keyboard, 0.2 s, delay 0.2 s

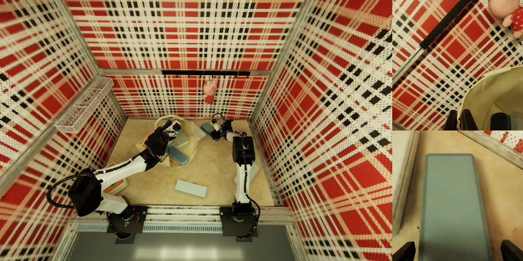R 156 862 703, -43 65 62, 78 -7 62, 82. L -146 557 519, 15 -7 99, 71 71 -6, 5. Camera 895, 1 77 64, 100 -1 0

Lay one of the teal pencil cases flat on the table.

R> a7 r15 s22 i1 e1 j1 L> x5
